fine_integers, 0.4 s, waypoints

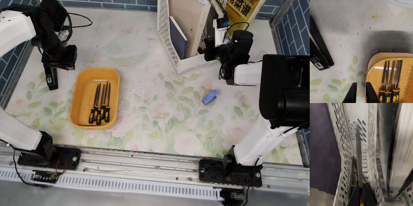R 475 -224 116, 85 39 -35, 40 -92 -4, 4. L 305 279 118, 12 1 -99, 9 -100 0, 17. Camera -96 -63 710, 43 3 -90, 9 -100 0
47521,-22372,11645,-23333,-4512,-16108,420,30455,27932,11786,-31256,-1473,-1823,1658

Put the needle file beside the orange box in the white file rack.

48131,-21937,12434,-22549,-4724,-17180,0,30496,27958,11752,-31346,-1445,-1717,1652
